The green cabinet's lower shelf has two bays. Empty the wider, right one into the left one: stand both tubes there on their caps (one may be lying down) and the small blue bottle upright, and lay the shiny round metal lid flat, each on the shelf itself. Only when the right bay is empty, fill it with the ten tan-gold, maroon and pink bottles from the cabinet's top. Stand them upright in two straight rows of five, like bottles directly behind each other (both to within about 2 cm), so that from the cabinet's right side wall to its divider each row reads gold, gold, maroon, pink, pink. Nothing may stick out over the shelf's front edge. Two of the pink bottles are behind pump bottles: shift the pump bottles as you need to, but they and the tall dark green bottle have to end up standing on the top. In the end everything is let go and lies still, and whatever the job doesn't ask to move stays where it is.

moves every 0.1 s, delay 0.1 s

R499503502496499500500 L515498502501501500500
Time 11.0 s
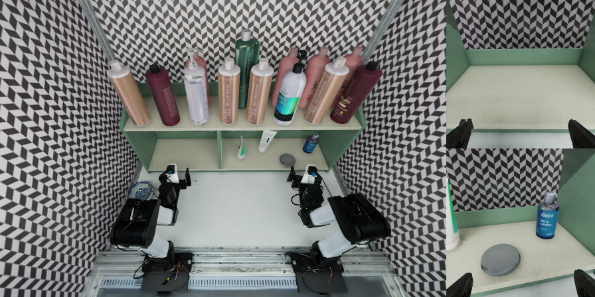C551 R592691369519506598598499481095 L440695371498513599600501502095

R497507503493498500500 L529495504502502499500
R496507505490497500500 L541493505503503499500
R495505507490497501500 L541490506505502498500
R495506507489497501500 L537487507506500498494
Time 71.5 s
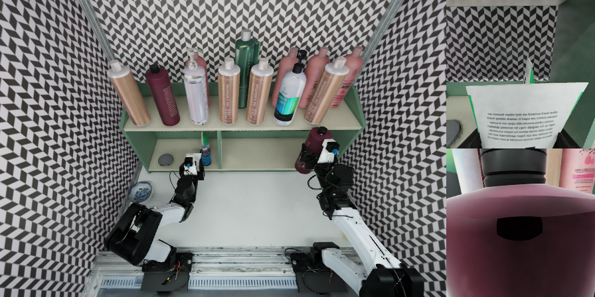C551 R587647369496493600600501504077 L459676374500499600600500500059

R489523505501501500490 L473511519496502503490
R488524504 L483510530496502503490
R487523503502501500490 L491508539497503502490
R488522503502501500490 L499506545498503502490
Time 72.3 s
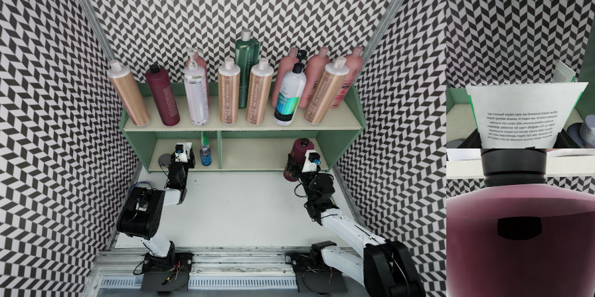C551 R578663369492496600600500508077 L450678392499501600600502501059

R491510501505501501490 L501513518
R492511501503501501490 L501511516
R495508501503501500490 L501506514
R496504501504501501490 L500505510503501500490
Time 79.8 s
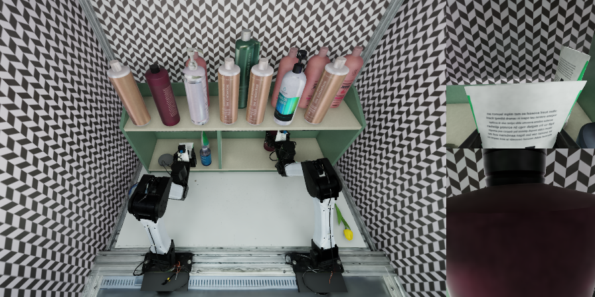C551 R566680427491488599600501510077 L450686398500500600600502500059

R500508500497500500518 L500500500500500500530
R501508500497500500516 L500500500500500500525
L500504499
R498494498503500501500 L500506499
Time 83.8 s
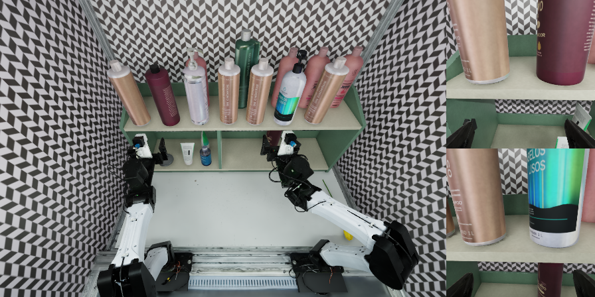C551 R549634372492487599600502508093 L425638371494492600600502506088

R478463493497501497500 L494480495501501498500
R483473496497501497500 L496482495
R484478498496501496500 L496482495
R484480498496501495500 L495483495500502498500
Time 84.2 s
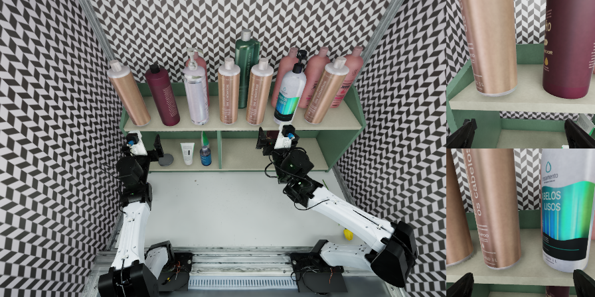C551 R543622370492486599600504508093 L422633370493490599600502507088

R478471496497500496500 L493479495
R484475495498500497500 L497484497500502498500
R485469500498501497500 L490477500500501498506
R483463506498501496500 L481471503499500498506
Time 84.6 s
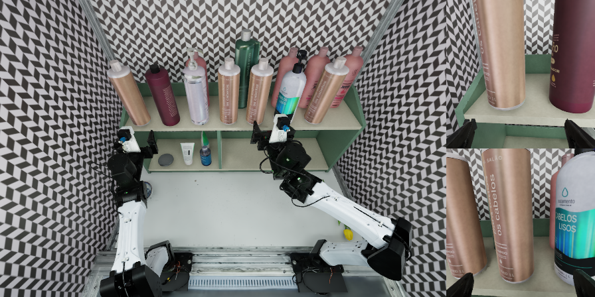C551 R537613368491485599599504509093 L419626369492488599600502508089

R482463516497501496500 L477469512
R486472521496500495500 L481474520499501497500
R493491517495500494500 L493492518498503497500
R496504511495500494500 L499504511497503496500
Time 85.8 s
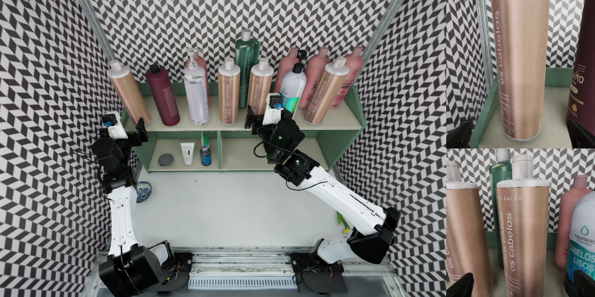C551 R531601374492489599600500508093 L411616374491488599600500509093

L500497499
L500498499
hold
hold
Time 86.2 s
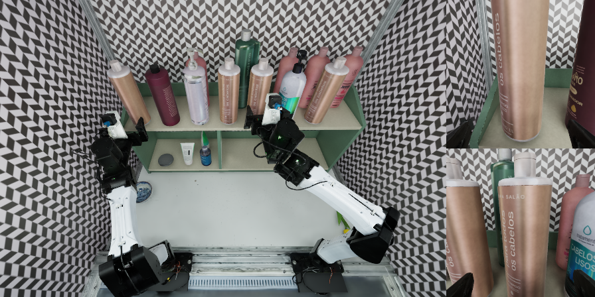C551 R531601375491489599600499509093 L411616374491488599600500509093

R501499514 L499499515
R501498528 L498499529
R500500538 L496500541
R497503537 L497502542
R495504527 L498500532
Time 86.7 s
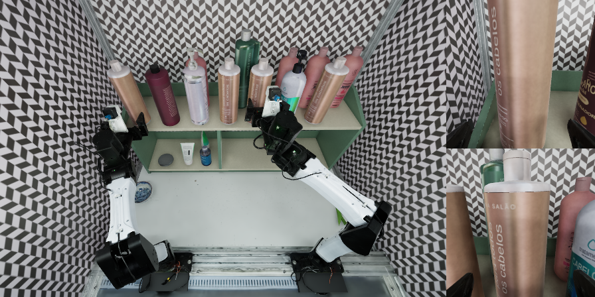C551 R532601386494489599600499506093 L409617384492490599600499508093

R494502521500497502500 L499495524503498501500
R495500516500497502500 L499492520504498502500
R496499515500498502500 L500493519503499502500
R496500513 L500496518
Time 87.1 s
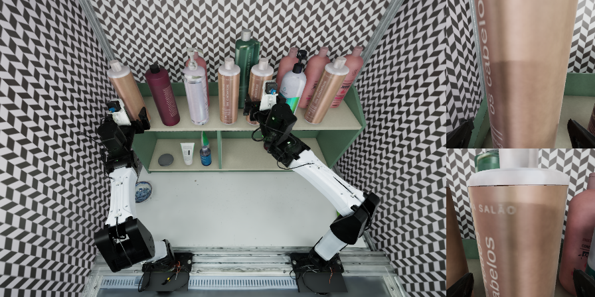C551 R531601392492489599600498507093 L408616391492489599600498508093

R496501511 L500499515
R497503510 L501499514
R498503508 L501500512
R498503508 L502499512
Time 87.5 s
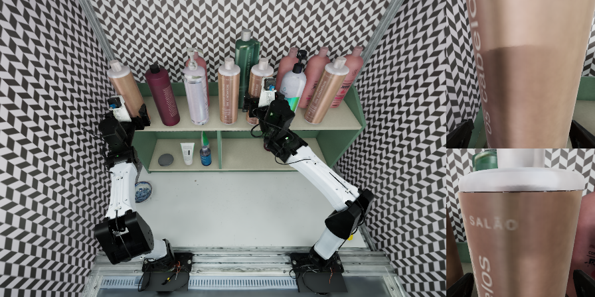C551 R531601395492488599600499508093 L408616394492489599600498508093

R498502509 L502499512
R498502508 L502499512
R498503505 L502500509
R498504503 L502500507
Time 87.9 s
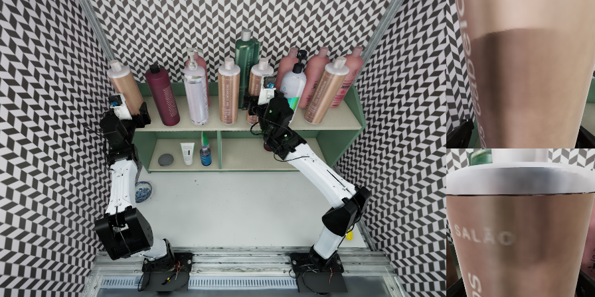C551 R531601398492489599600498508093 L408615397492489599600498508093

R498503501 L502500505
R498502501 L502500505
R498502501 L502500505
R498502501 L502500505
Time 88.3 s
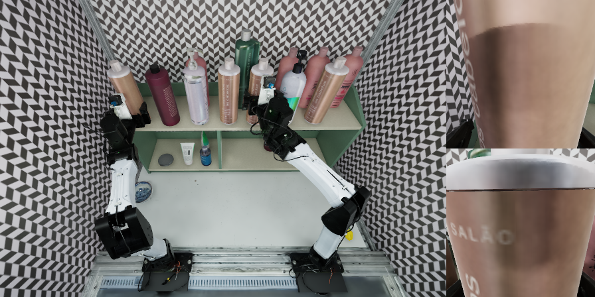C551 R530601398492489599600499508093 L408615397492489599600498508093

R499502500 L502500504
L501500503
hold
hold
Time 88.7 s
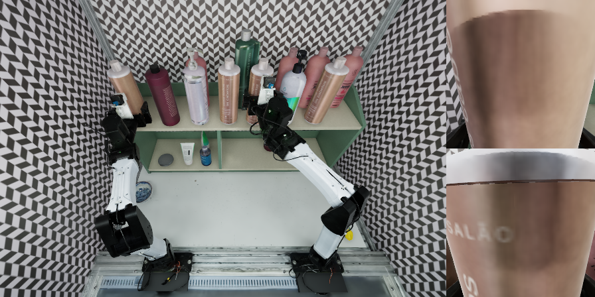C551 R530601398492489599600500508093 L408615398491488599600500509093

hold
hold
hold
hold
R500500500500500500460 L500501500500500499460
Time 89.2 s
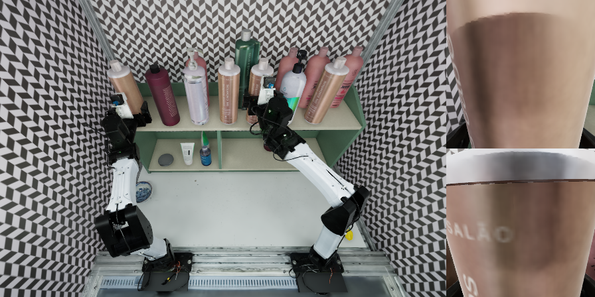C551 R530601398492489599600500508093 L408615398491488599600500509093

R500500500500500500460 L500501500500500499460
R500501500500500500460 L498501500500499499460
R500500500500500500460 L498501500500499499460
R500501500500500500460 L498501500500500500460
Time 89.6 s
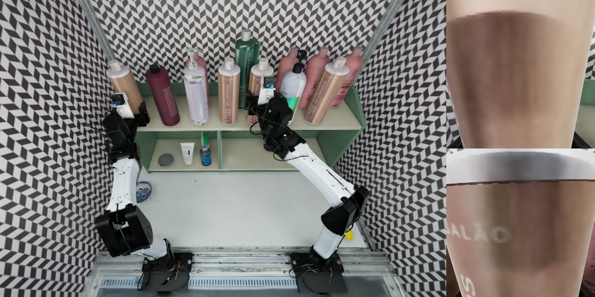C551 R530601398492489599600500508073 L409615398492488599600500509073

R500500500500500500460 L498501499500500500460
R500487500 L499487499
R500473500 L501473499
R501473499 L501474499
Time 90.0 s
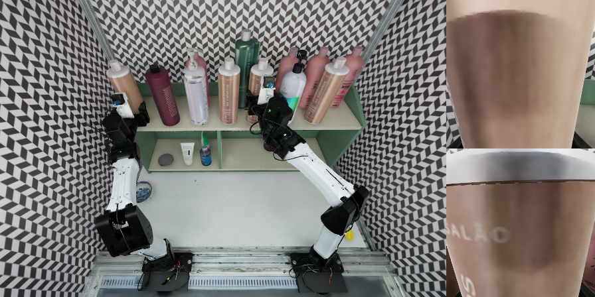C551 R530601399492491599600499508073 L409615399491489599600500509073

R503474496503500502490 L502475496
R505475493506500504490 L503476493506500502490
R506474492506500504490 L503476492506500502490
R506475492506500504490 L503476492506500502490
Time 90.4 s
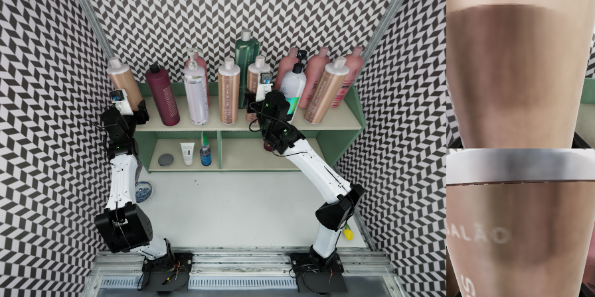C551 R529601400492495600600497508073 L408615400491494599600499509073

R506475492506500504490 L503475492506500502490
R505475492506500504490 L503476492507500502490
R505475493507500504490 L503477493507500502490
R505476493507500504490 L502477493507500502490
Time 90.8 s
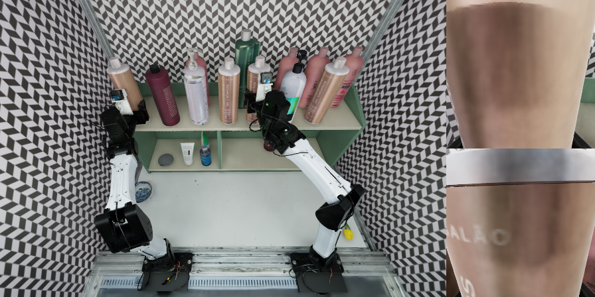C551 R529601400491496600600496508073 L408615400491495599600498509073

R505476494507500505490 L502477493507500502490
R505476494507500505490 L502478493507500502490
R505477494507500505490 L503478493507500502490
R504478494507500505490 L503478493507500502490
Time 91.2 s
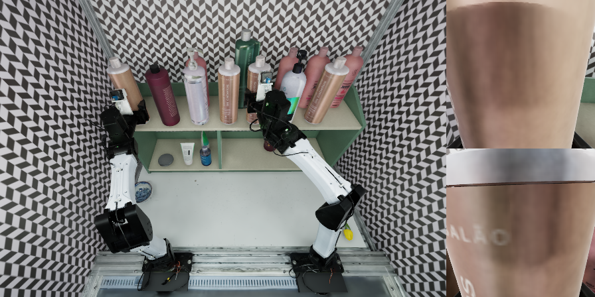C551 R529600400491496600600497508073 L408615400491495600600498509073

R503481495506500504490 L502479494507500502490
R503482495506500504490 L502479493507500502490
R504484496505500503490 L502480494507500502490
R503488496504500503490 L502481494506500502490
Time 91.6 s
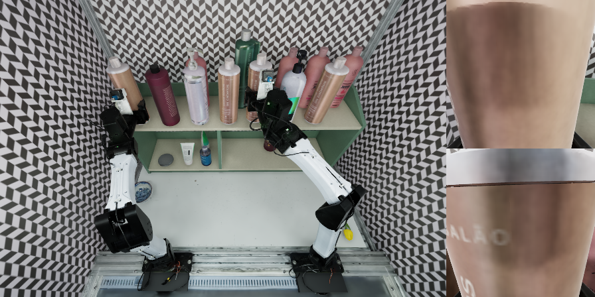C551 R530597399492492599600499508073 L408614400491495599600498509073

R502492497503500502490 L502483494506500502490
R501494497 L502484495505500502490
R502495497 L501487495505500502490
R502496498 L500490497504500501490
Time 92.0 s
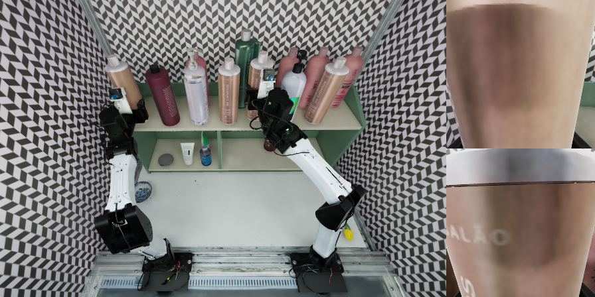C551 R530596399492490599600499508073 L409612399491493599600499509073

R502497498 L500493499503500501490
R501497497 L501496500
R501497497 L500497501
R502497498 L500497501
R502498498 L500497501
R502498498 L500497501
R501498498 L500497501
R501498498 L500497501
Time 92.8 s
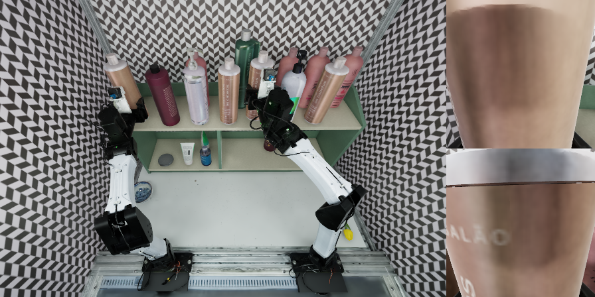C551 R530596399492490599600500508073 L409610398491491599600499509073

L500496500
L499496500
L499496500
R500501502 L500496500
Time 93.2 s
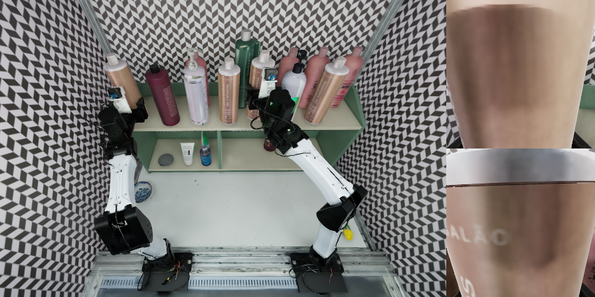C551 R530595398492490599600500508073 L409610398491491599600499509073

R500501501 L500496501
L500496500
L500496500
L500496500
L500496500
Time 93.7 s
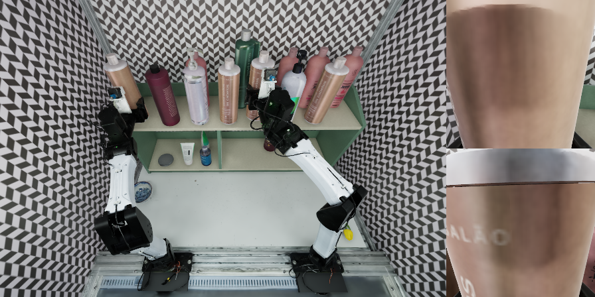C551 R530596399492490599600500508073 L409610398491491599600499509073

L500496500
R498503493499500500490 L501501489
R497507486498500499490 L501505477500500500490
R500504477 L502506463
R502496469501501501490 L502502453
R506489465503501502490 L506499450
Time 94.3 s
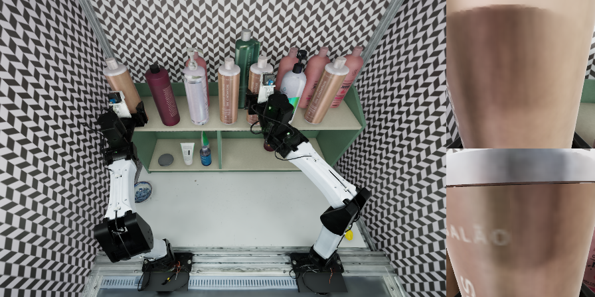C551 R529600394490494599600497510073 L409612390490492599599499510073

R510485464504502503490 L511501452500501500490
R512486465504503503490 L522509463
R510489467503503503490 L530517474495501498490
R508496468501502502490 L536525490493501497490
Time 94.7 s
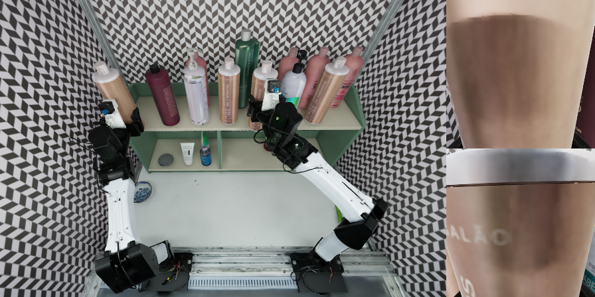C551 R532595381491490599600500509073 L414605374490484598599500510073

R505502471 L539530502491501497490
R506512475 L537532508490500497490
R508518479499501499490 L532532510490497498490
R512525487 L530528508491495500490
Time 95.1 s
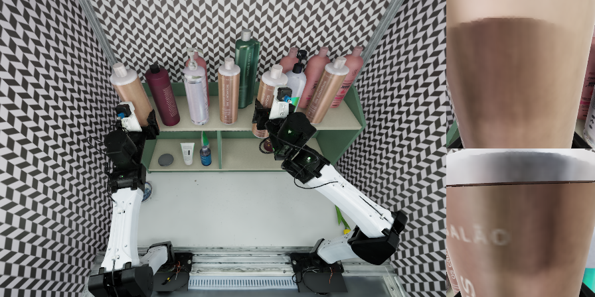C551 R535595370491488599600502509073 L431606374497486599600498503073

R514527494499500498490 L531524506493495501490
R514528501 L532519506494496502490
R513529505 L531517507495496502490
R513529507 L531515508496496502490
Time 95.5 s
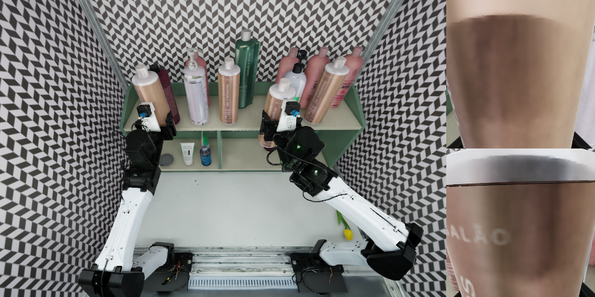C551 R543603367493488599600501508073 L445608374498488599600498502073

R511529507 L533512510496496502490
R510528506500496499490 L535511512497497502490
R510526505500496500490 L537508512498497502490
R511525505500496501490 L538503509500498502490
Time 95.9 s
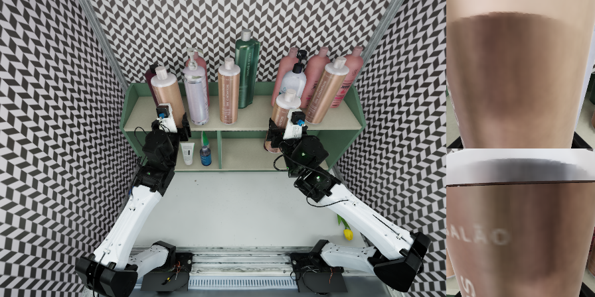C551 R550612368493489599600498507073 L458611375498492600600499502073

R511524505500496501490 L538498506
R511524505501496502490 L538496505502498501490
R511525505500497502490 L538496505
R511525506500497502490 L539498506501499501490
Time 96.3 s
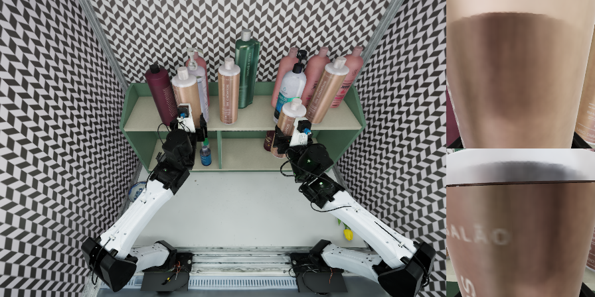C551 R555619367493489599600498507073 L471610375500491600600499500073

R512524506500496501490 L541502506
R513523505501496502490 L543505506499500503490
R513523505501497502490 L544507506499500504490
R512522505502497502490 L545508506498500504490
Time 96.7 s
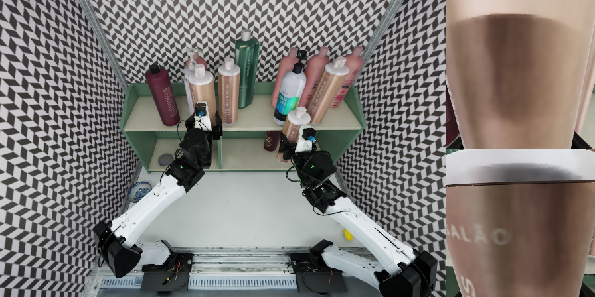C551 R563629368493491599600498507073 L486608375501489599600498499073

R512521505502496502490 L546509506498500504490
R514521505502496502490 L547510506498501504490
R514520504502497502490 L548511505498502505490
R514519504502497503490 L548512505497502506490
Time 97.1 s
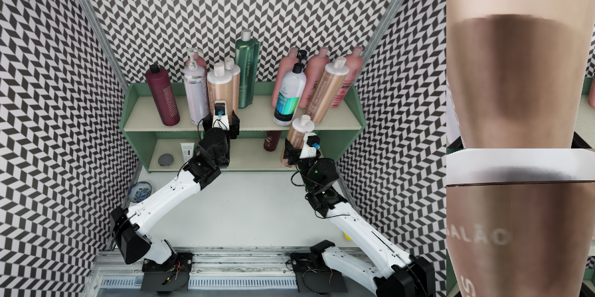C551 R569637368492492599600498508073 L498608375502488599600497498073

R513518504503497503490 L549513505497502506490
R514518505503497503490 L551514505497502507490
R515518505503497502490 L552516505496502507490
R515518505502497502490 L552519507495503509490
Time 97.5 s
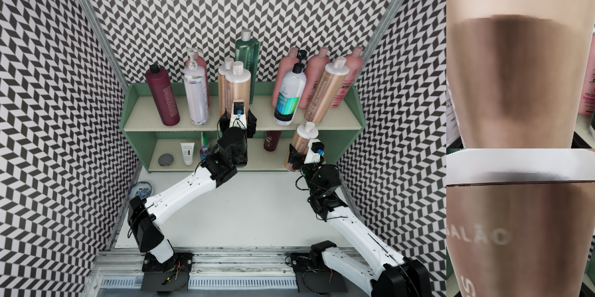C551 R576647368492492599600498508073 L514607376503487599600496496073

R514519505502497502490 L552522509495504510490
R512520506501497502490 L546523520495504511490
R512523508500497502490 L542525529495504512490
R513525509499498502490 L532526539494503512490
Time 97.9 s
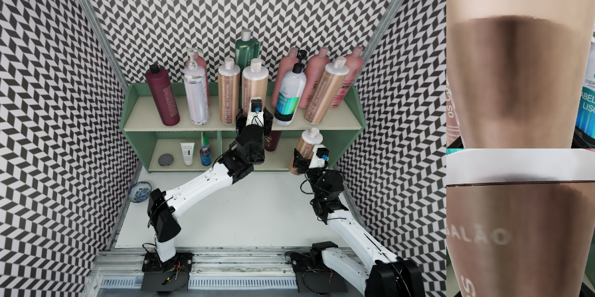C551 R582652368492492599600499508073 L525605378505486599600494495073

R516527509 L526527545494504513490
R517528507 L517528550494504513490
R516525506 L513527548494504512490
R511519506 L514528537493505511490
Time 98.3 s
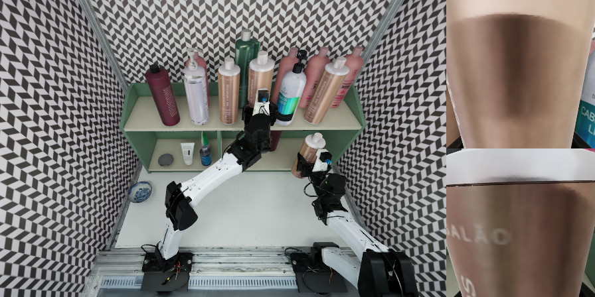C551 R589661368493494600600499507073 L528605392502485599600495497073

R511514506502498502490 L518530525493506510490
R511511505503498502490 L519533516494507509490
R513510505503499502490 L519533513494507508490
R513511504 L518533512495507508490
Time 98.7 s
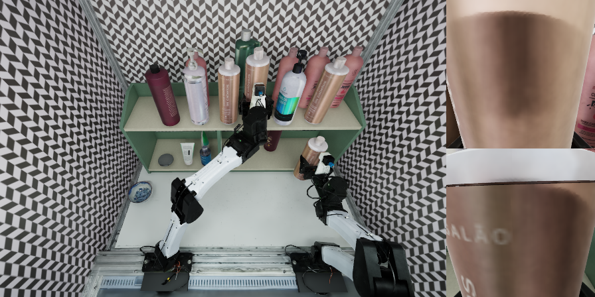C551 R592664368491493599600500509073 L527606397502485599600496498073

R510511504 L518534512495506508490
R508511504 L518535512495506508490
R507511505500499502490 L517537512495505508490
R508513505 L517538511495505507490
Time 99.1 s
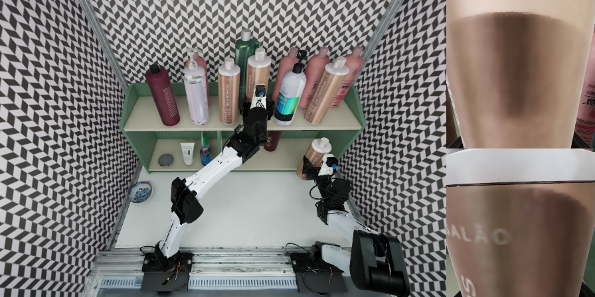C551 R595665368491489599600499509073 L529607398504485599600496496073

R510514505500500502490 L516540510494504508490
R510515505 L515537509495504508490
R507513505 L514532508495504507490
R504511504 L513527507496504506490
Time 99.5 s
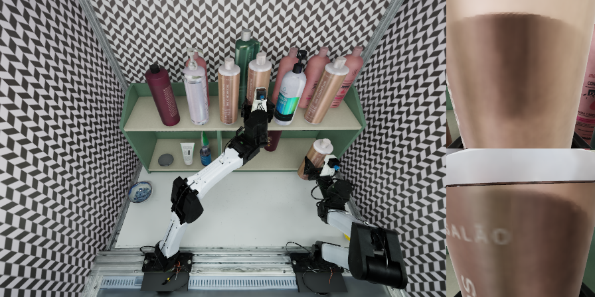C551 R598667368491488599600499509073 L530612399504486599600497496073

R502509504 L512524506496504506490
R503511504498501502490 L512524506496504506490
R504513505497501502490 L512525506495504507490
R504514505496501502490 L511524506495504507490
